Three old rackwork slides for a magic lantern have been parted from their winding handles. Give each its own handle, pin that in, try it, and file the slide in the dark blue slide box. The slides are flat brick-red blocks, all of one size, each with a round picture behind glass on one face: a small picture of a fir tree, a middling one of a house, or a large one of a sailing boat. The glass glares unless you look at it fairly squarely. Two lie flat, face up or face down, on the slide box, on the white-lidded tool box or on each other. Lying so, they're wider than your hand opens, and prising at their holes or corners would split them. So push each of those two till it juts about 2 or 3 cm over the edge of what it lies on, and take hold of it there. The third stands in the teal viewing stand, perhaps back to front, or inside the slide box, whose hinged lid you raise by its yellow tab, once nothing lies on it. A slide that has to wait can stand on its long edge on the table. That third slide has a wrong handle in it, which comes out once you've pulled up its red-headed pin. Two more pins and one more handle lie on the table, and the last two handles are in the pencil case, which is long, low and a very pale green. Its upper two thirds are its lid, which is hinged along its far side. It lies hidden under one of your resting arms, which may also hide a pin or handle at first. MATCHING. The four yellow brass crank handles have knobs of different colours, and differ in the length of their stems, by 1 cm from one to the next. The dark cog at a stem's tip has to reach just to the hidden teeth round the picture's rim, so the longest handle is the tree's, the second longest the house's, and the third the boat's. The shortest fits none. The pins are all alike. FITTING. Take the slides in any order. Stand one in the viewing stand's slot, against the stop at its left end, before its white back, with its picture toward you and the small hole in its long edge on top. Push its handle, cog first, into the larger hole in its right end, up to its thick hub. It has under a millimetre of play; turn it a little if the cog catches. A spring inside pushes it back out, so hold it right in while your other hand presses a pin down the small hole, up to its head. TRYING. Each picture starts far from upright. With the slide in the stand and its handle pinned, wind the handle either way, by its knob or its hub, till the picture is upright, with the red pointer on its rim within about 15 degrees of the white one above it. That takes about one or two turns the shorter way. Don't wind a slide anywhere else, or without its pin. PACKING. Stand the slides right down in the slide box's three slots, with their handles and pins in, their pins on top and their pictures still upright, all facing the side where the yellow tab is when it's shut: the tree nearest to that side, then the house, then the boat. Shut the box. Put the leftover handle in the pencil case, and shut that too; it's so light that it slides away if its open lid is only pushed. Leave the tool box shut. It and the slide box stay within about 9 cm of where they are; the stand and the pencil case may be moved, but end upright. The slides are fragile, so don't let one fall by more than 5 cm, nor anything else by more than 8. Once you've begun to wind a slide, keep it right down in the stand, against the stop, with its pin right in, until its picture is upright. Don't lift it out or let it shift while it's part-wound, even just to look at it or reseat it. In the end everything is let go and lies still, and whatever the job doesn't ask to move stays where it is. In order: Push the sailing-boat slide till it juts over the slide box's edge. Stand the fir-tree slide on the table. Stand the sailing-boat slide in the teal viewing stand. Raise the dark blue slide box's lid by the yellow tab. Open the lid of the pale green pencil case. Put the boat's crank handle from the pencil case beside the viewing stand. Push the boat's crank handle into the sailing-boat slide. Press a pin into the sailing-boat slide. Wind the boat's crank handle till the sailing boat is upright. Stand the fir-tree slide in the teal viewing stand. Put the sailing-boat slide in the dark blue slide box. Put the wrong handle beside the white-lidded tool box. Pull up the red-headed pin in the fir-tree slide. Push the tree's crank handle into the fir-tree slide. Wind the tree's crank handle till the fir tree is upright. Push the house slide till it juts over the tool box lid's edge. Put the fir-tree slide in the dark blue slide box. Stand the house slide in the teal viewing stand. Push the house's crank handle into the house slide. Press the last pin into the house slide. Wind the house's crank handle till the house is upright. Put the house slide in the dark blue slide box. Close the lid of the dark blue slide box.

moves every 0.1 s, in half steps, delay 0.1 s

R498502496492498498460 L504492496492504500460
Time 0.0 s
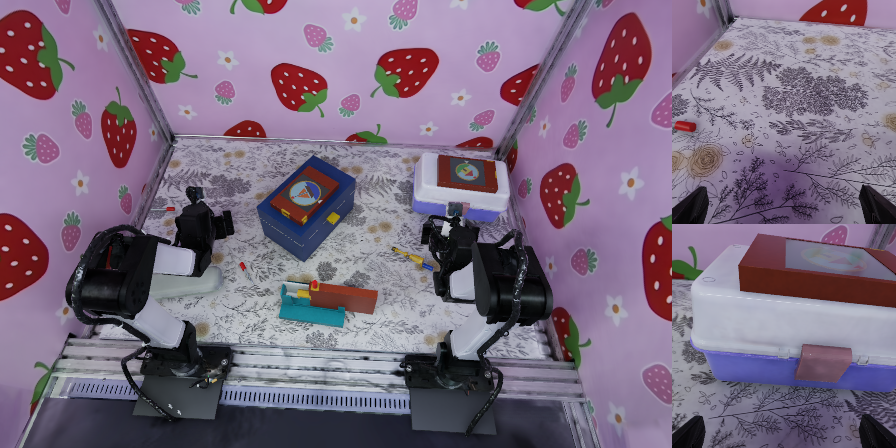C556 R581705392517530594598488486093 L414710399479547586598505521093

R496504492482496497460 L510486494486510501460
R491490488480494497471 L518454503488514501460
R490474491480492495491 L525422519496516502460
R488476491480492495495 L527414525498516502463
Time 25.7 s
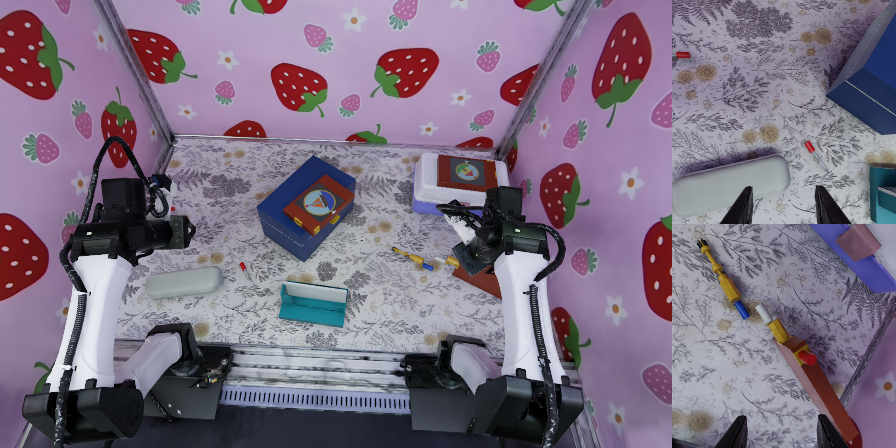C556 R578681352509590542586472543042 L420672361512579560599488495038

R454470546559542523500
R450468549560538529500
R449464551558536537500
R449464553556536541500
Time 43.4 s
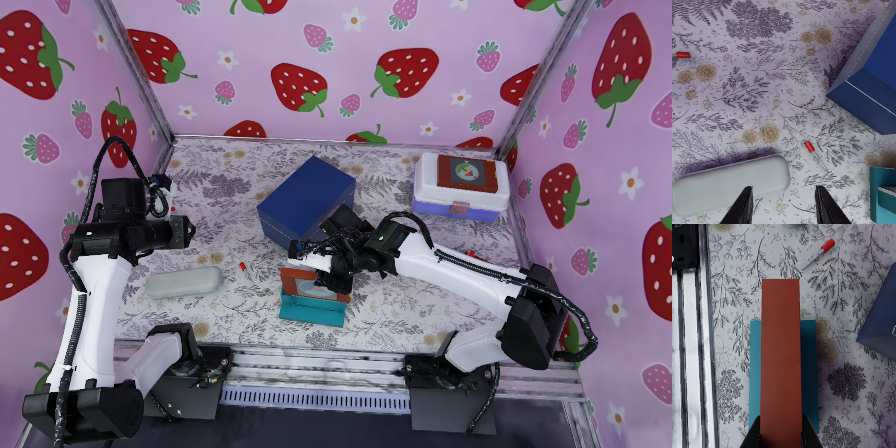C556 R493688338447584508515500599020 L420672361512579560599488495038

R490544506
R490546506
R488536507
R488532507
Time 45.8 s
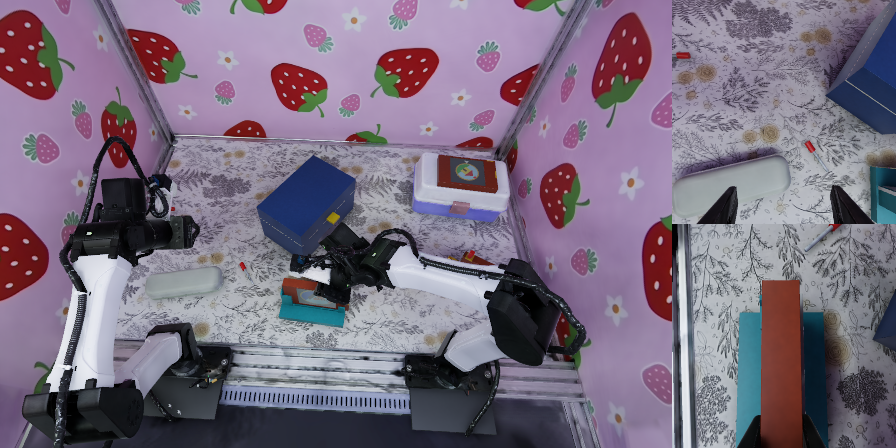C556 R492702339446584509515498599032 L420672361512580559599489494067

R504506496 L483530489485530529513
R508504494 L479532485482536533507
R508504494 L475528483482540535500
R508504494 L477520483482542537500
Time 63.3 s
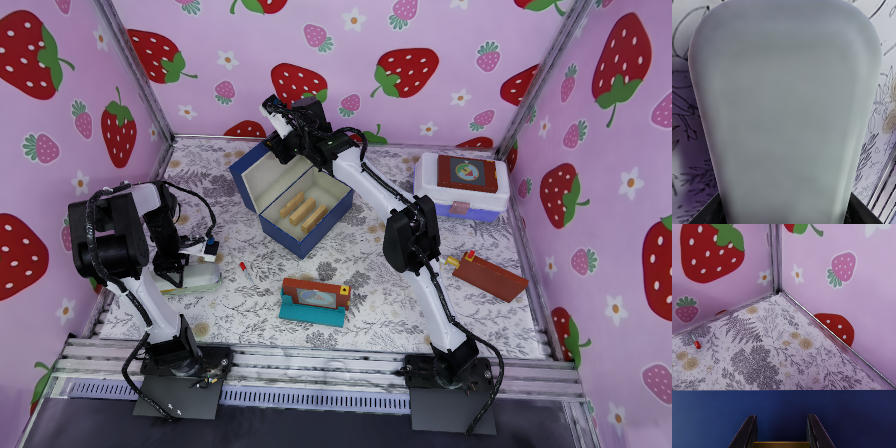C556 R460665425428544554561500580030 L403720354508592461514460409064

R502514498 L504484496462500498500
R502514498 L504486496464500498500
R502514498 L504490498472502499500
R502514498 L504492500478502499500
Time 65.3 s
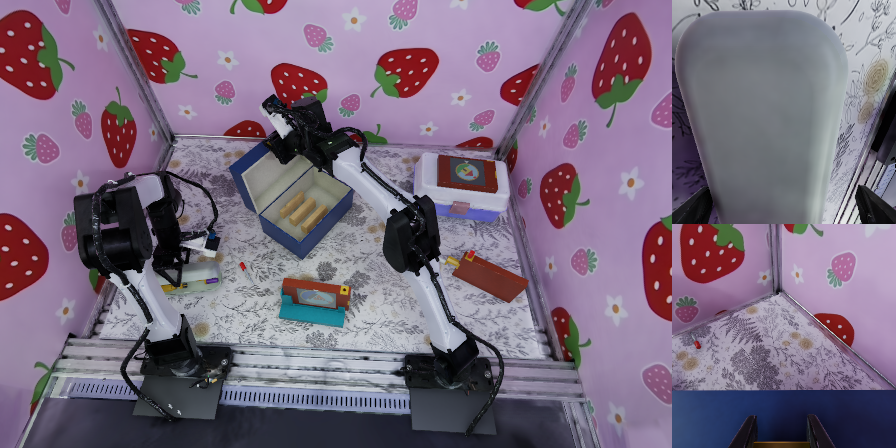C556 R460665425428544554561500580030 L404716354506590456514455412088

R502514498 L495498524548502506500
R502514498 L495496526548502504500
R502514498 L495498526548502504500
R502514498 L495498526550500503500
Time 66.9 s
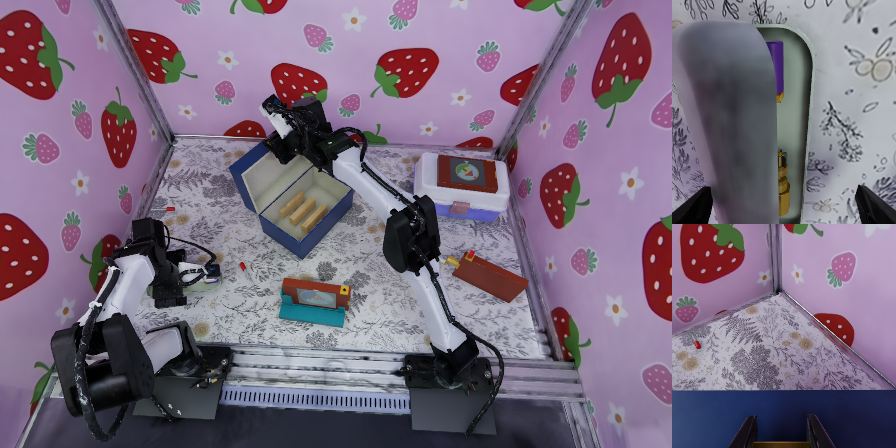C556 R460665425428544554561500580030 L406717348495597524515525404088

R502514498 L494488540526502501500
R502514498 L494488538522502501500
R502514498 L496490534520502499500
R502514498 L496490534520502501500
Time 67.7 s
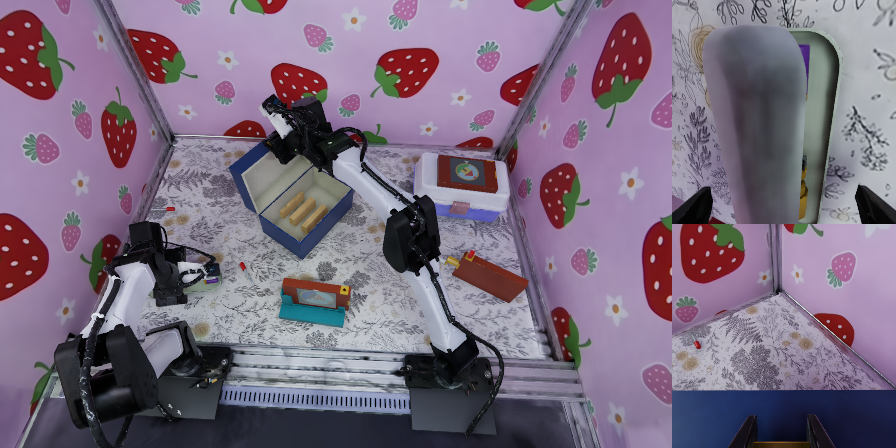C556 R460665425428544554561500580030 L405716351495594534514534407088

R502514498 L498498506
R502514498
R502514498
R502514498
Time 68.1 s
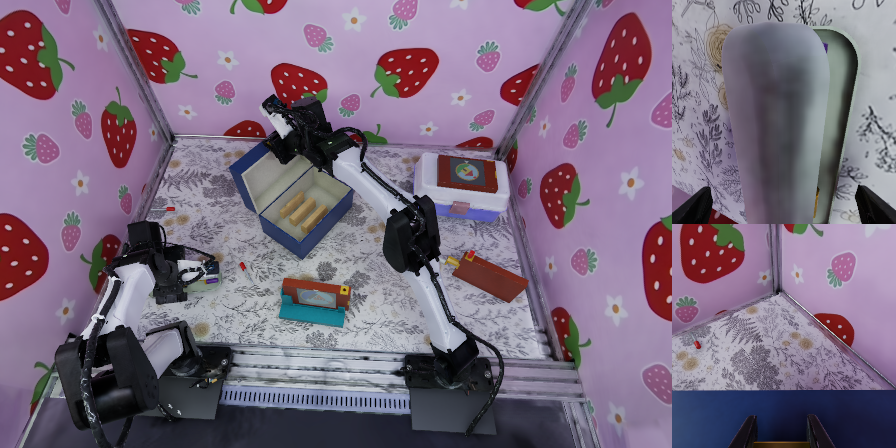C556 R460665425428544554561500580030 L405715353495593537514537408088

R502514498 L496506506498500502466
R502514498 L491512516498500502466
R502514498 L489508519492498500468
R502514498 L489500521488498501486
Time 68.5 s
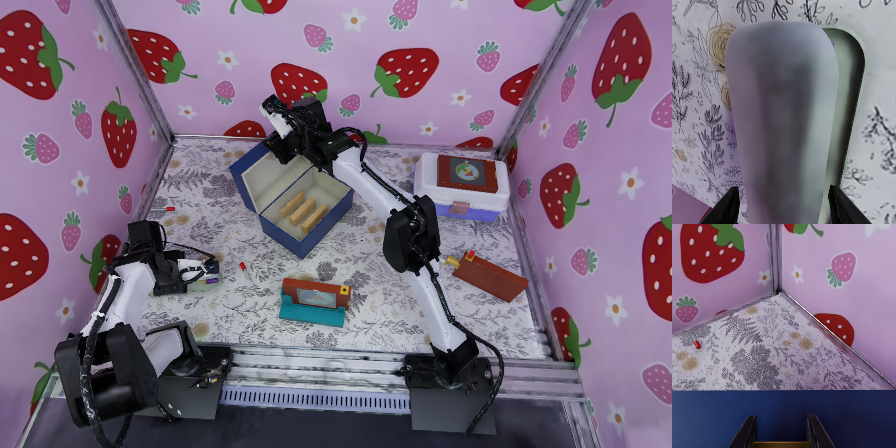C556 R460665425428544554561500580030 L405716354495593536514536408051

R502514498 L489482527486498501487
R502514498 L491480522480498501493
R502512498 L493480518478498501491
R502514498 L495484514476498499494
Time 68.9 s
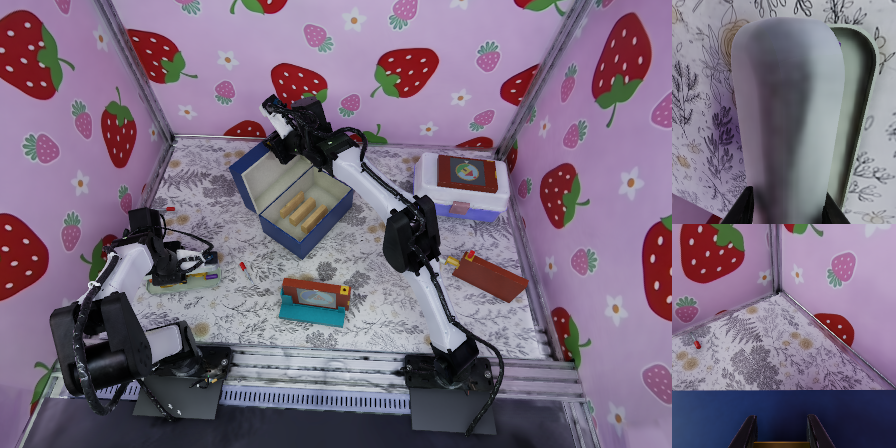C556 R460665425428544554561500580030 L403715359496595530514530406036

R502514498 L493488516472496499493
R502514498 L493492518468498498500
R502514498 L493494518460498498500
R502514498 L495498512454498496500
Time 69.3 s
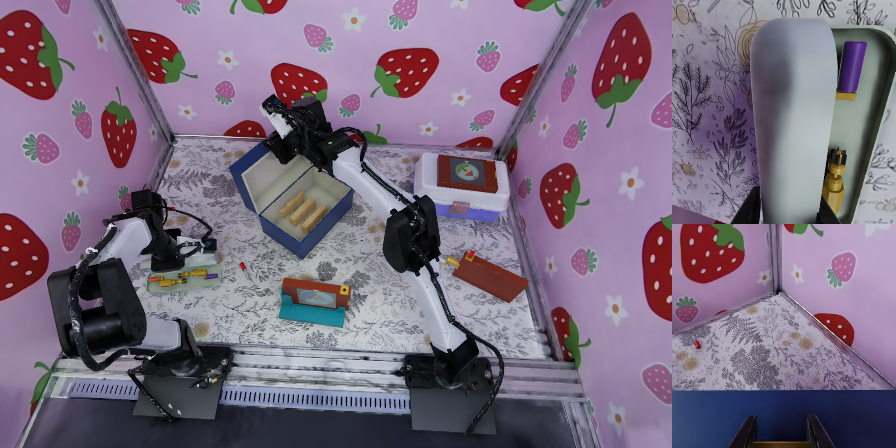C556 R460665425428544554561500580030 L402714364499598519514519403028

R502514498 L496498502450496497500
R502514498 L499500488446496497500
R502514498 L499500482450496499500
R502514498 L501498480454498498500
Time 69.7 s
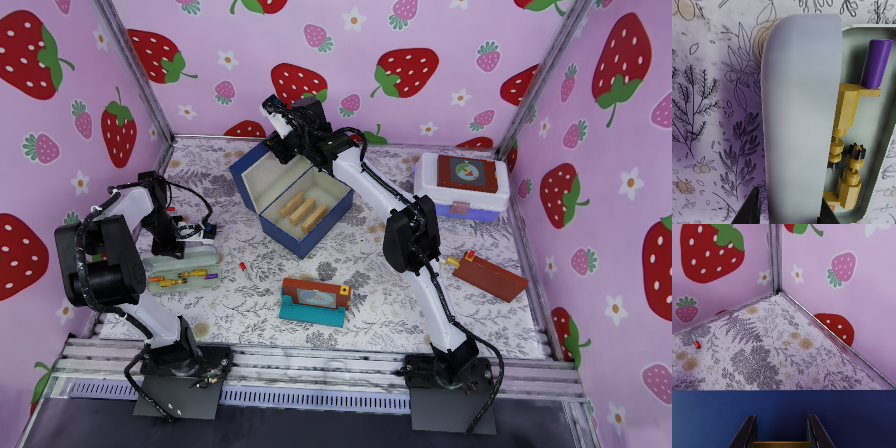C556 R460665425428544554561500580030 L401714370502600499515499401028

R502514498 L501498480464498500500
R502514498 L501496482470500502500
R502512498 L501494478478500501500
R502514498 L501494478482500503500
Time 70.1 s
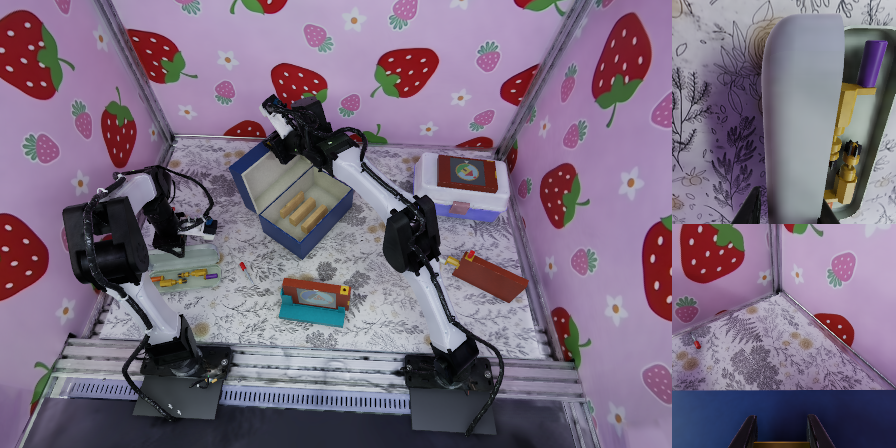C556 R460665425428544554561500580030 L401715371504599487515487402028

R502514498 L501494478484500503500
R502514498 L501494480486500503500
R502514498 L499494482486500503512
R502514498 L499494482486500503512
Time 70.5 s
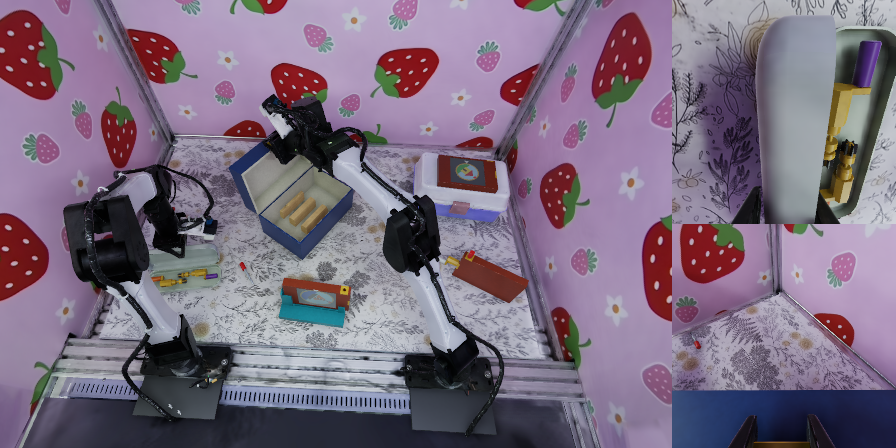C556 R460665425428544554561500580030 L401715370504599486515485402031

R502514498 L499496484488500503507
R502514498 L501498486490500503500
R502514498 L501498490
R502514498 L500500496
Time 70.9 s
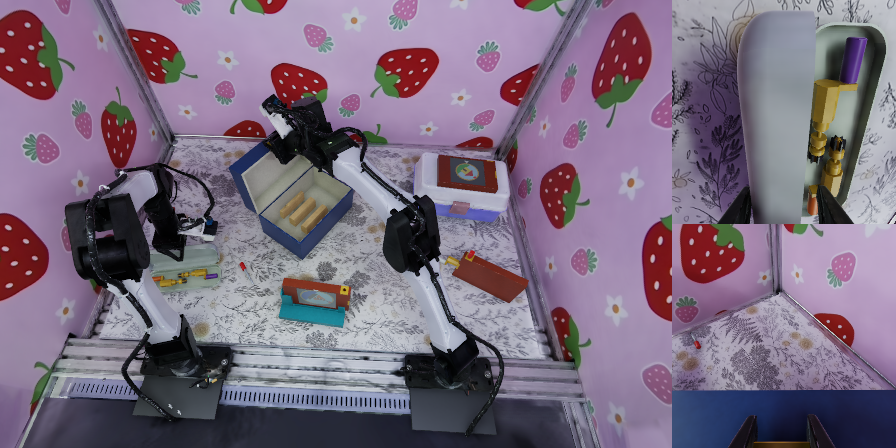C556 R460665425428544554561500580030 L401714368503598481515481403040

R502514498 L500484496
R502514498 L502468496498500498500
R502514498 L500454500
R502514498 L498446506502500500500
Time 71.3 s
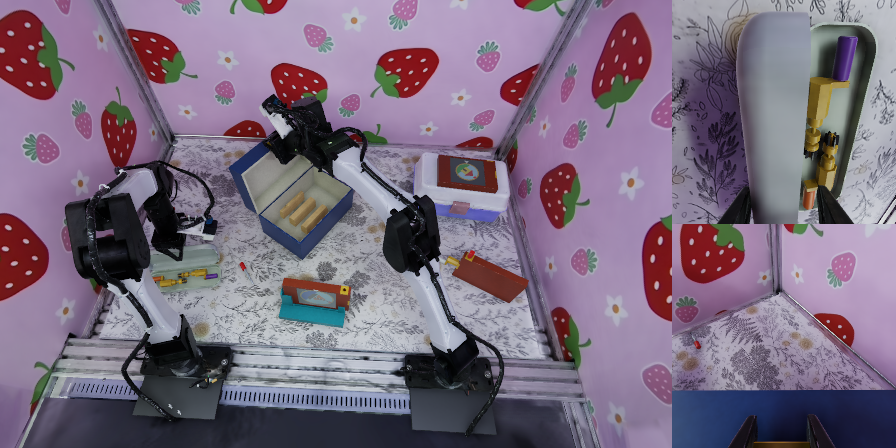C556 R460665425428544554561500580030 L401712368502598479515479403040

R502514498 L500462502
R502514498 L502478496
R502514498 L502488494
R502514498 L502490498
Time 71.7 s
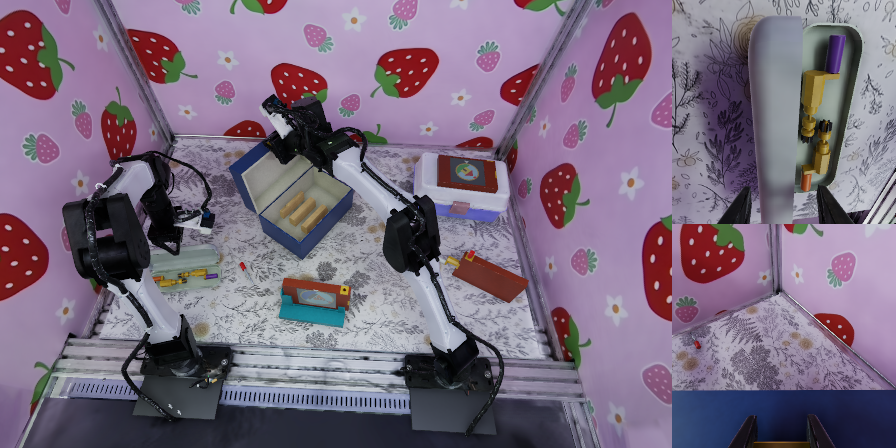C556 R460665425428544554561500580030 L401707369503598479515478404040

R502514498 L500492500
R502514498 L500492502
R502512498 L500492502
R502514498 L500494502
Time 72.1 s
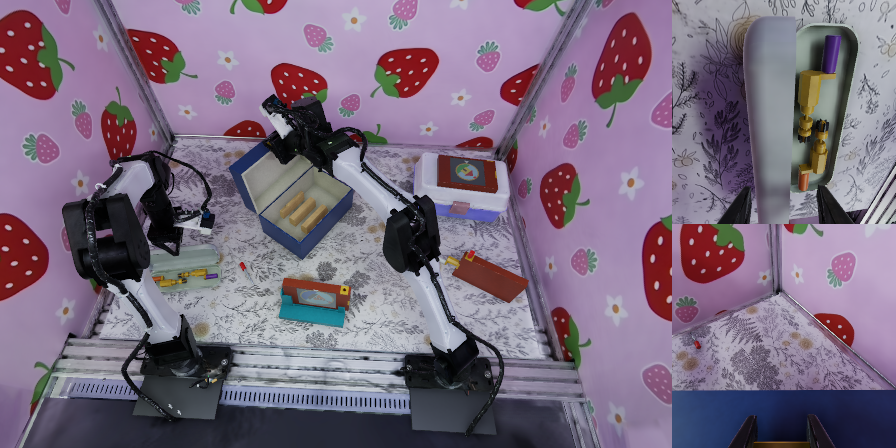C556 R460665425428544554561500580030 L401707369503598478515478404040

R502514498
R502514498
R502514498
R502514498
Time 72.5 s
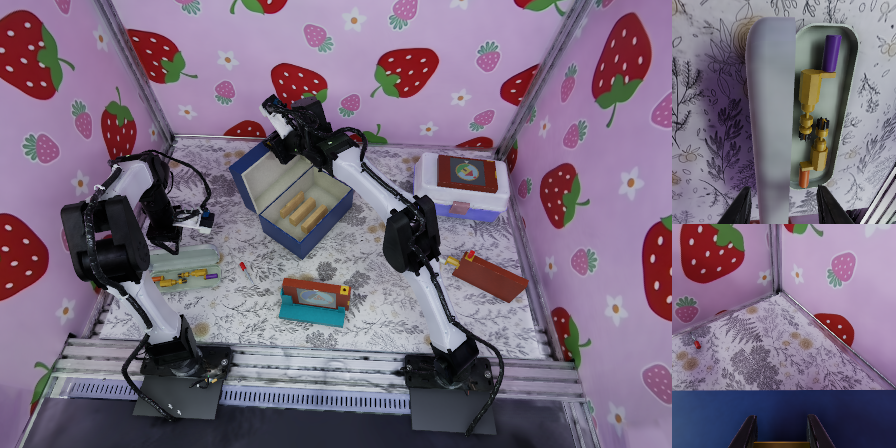C556 R460665425428544554561500580030 L401706369502598480515480403040

R500506500498500498500 L512492491506502492486
R500500500500500500500 L523480483509504484486
L535474472521506477492
L540474466527506473500
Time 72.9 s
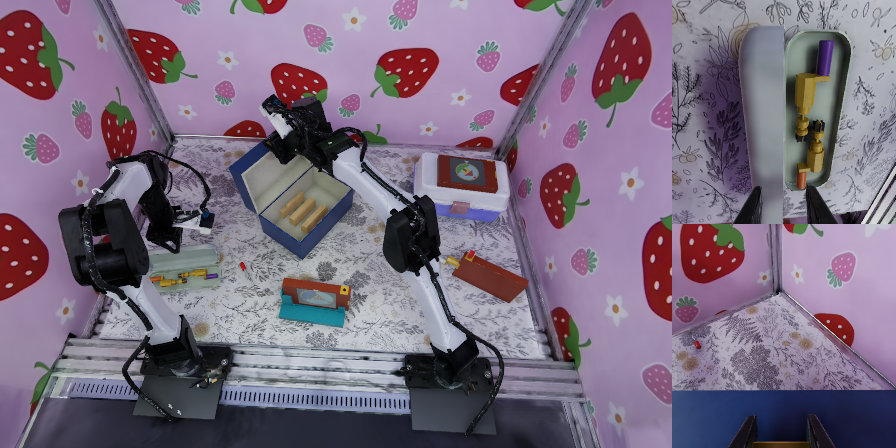C556 R460665425428544554561500580030 L403704367504598483514483403027

R500500500500500500523 L544508462529500471500
R500500500500500500523 L544538468531496470500
R500488502502500502513 L539572488525496473500
R500480502 L531584512521498477500
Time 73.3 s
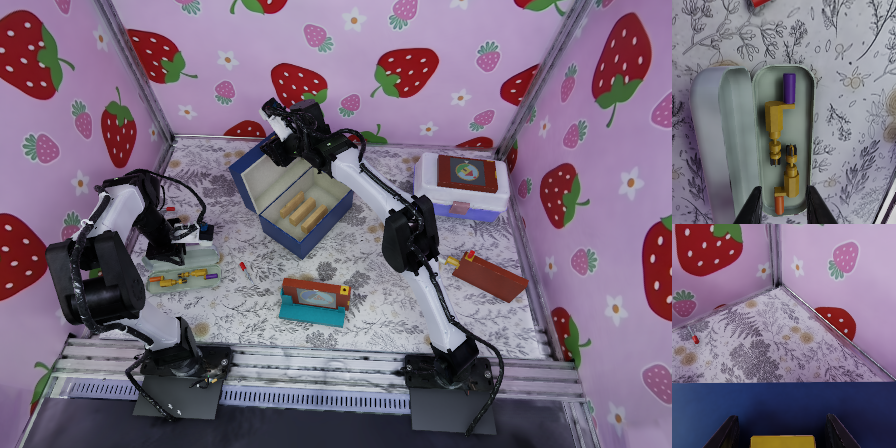C556 R460668425429546554561501579052 L409705358516599494513492401026

R500480502 L518566533519500485500
R500480502 L512562533517504485500
R500480502 L507562528515506485500
R514468491504498504500 L507548518509506488500
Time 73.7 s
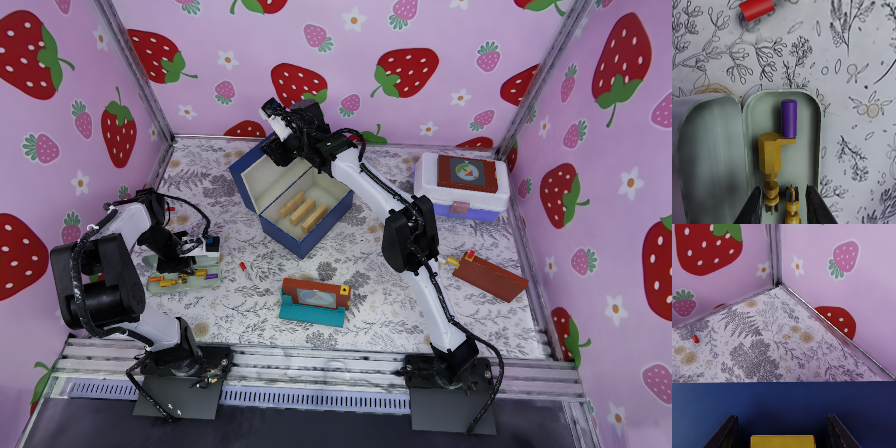C556 R460668425430547554561501579052 L412715358523597500513497401026

R525456481504498504500 L505530516508504492500
R540446468504498504500 L503512518508502494500
R554432459 L505508514506502494500
R566422451502500502500 L504508508504500494500
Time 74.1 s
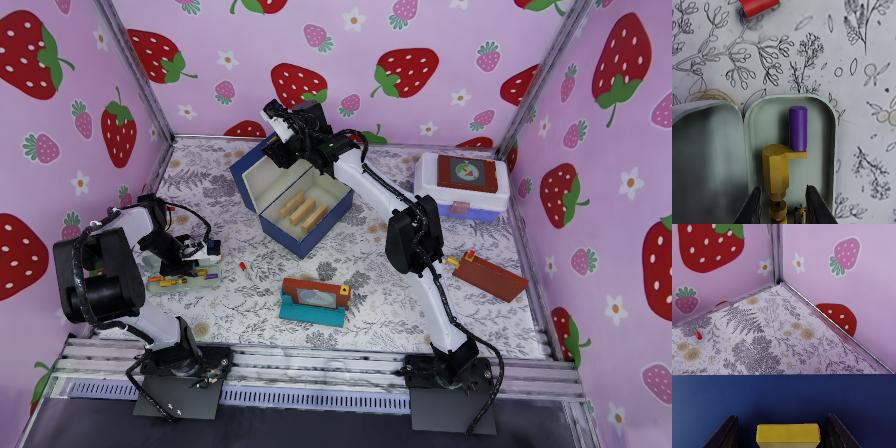C556 R462667422430548553561501580052 L412719359524597502511499401026

R574412452502504502500 L506508506502500494500
R570402460504506506500 L504508504500500494500
R576398458506508506500 L504508500
R582410456504508506500 L502504500
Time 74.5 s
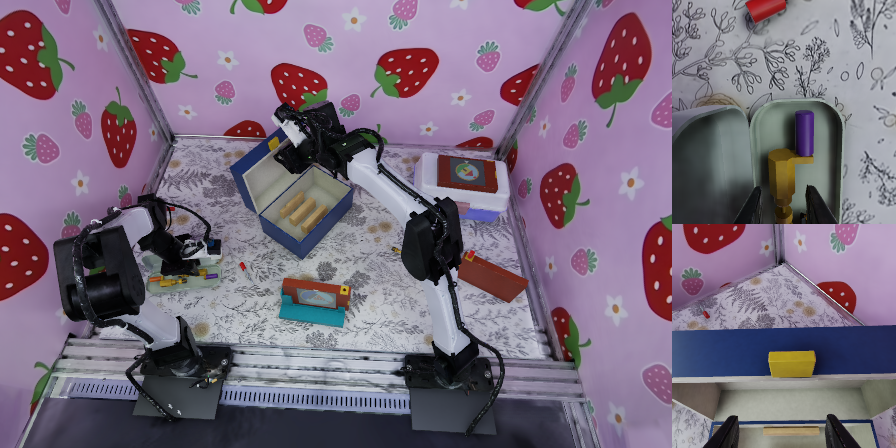C556 R471665415433554550561503579052 L412720360526596503511500401026

R590424451500510502500
R566432467502510504500
R566440467502510504500
R572452462502512504500
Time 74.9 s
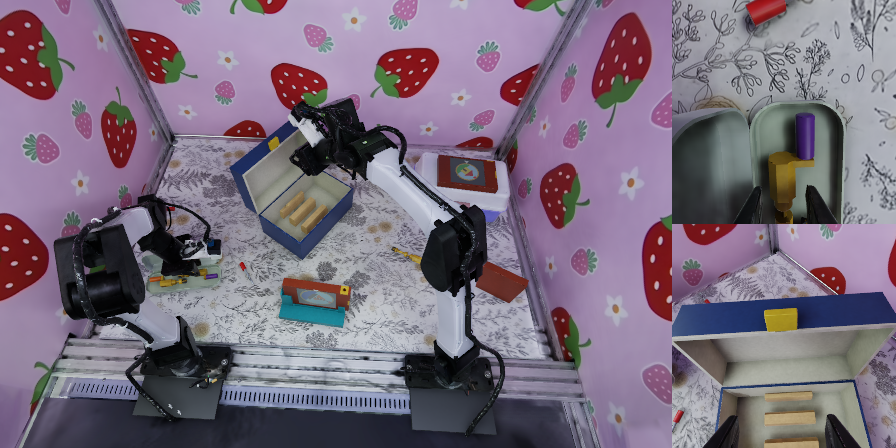C556 R481660408436558550564505577052 L412720360527596503511500401026

R590460453498514502500
R571448470504514504500
R569442470506514506500
R572454468504516504500
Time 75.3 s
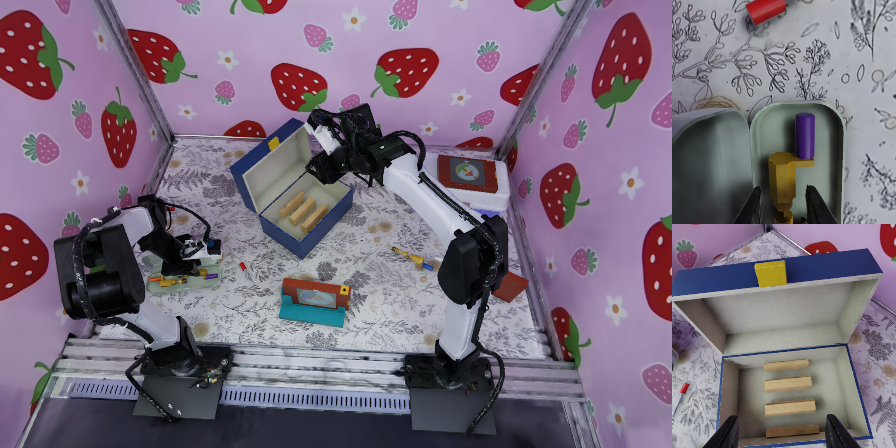C556 R491661402440563549567507574052 L412720360527596503511500401026

R588470457498518502500
R571462472502516504500
R569462470504516504500
R570468466502516504500
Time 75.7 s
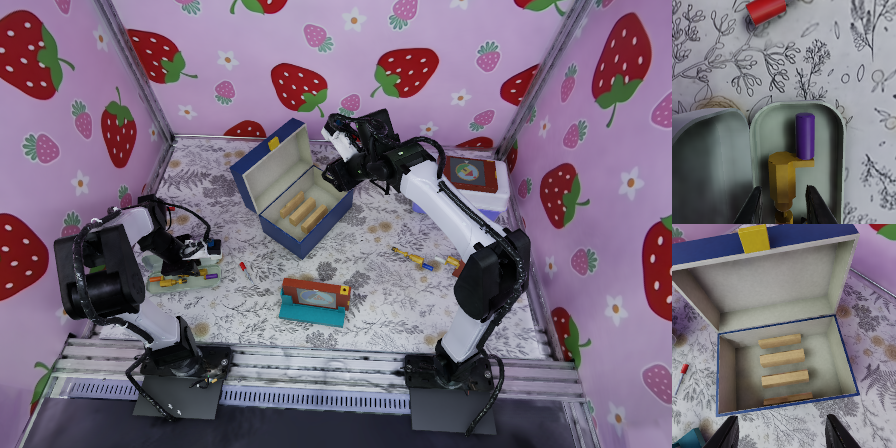C556 R501662396444567549571508570052 L412720360527596503511500401026

R586480458500520502500
R567470473504518504500
R565470471504518504500
R568476468502518504500
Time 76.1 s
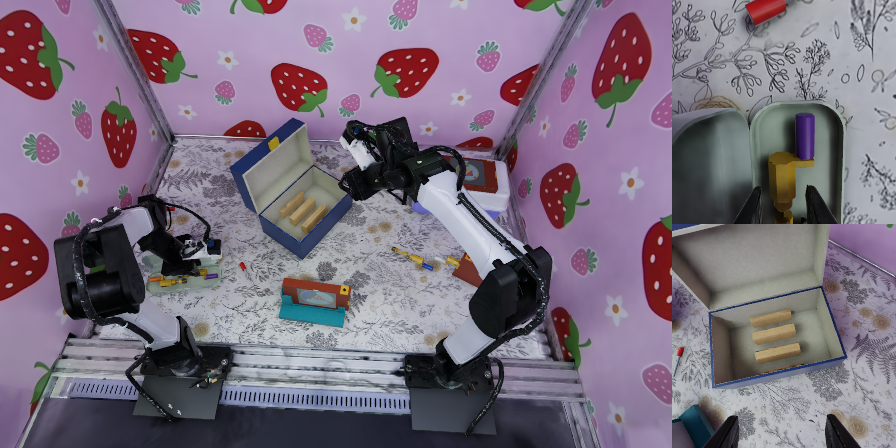C556 R511663390449570549575509565052 L413720360527596503511500401026

R584490460500522502500
R567482471502518502500
R563480471504518502500
R566484469502520502500
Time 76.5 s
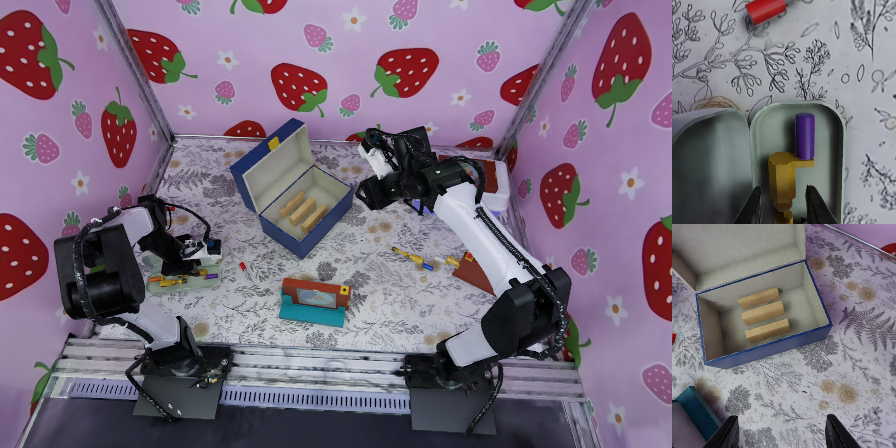C556 R521665384454573550580510559052 L413720360527596503511500401026

R584494460500524502500
R564486469504520502500
R562486469504520502500
R566492469502522502500
